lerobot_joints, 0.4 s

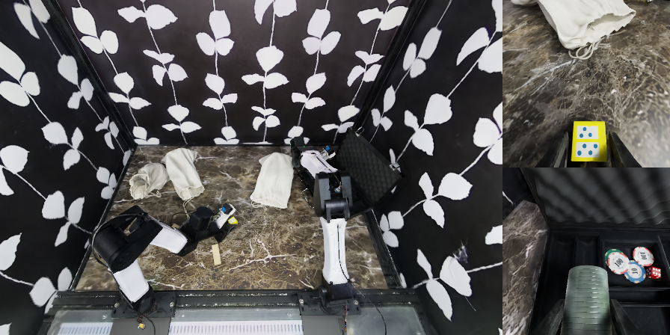R joints 8 134 109 -48 48 66, 513 -372 83, 27 -72 -64, -93 -37 3, 39. L joints -39 102 27 41 10 7, 287 34 23, 52 -65 -56, -78 -62 1, 40. Camera -120 -39 877, 63 -1 -77, -1 -100 1
{"right_j1.pos": 7.6, "right_j2.pos": 134.3, "right_j3.pos": 109.1, "right_j4.pos": -47.8, "right_j5.pos": 47.8, "right_j6.pos": 65.7, "right_grip.pos": 43, "left_j1.pos": -39.2, "left_j2.pos": 102.3, "left_j3.pos": 27.1, "left_j4.pos": 41.2, "left_j5.pos": 9.7, "left_j6.pos": 7.3, "left_grip.pos": 44}

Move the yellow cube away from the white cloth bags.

{"right_j1.pos": 7.7, "right_j2.pos": 134.1, "right_j3.pos": 109.1, "right_j4.pos": -47.9, "right_j5.pos": 47.5, "right_j6.pos": 65.8, "right_grip.pos": 35, "left_j1.pos": -37.6, "left_j2.pos": 83.6, "left_j3.pos": 28.9, "left_j4.pos": 19.0, "left_j5.pos": 9.0, "left_j6.pos": 5.6, "left_grip.pos": 45}
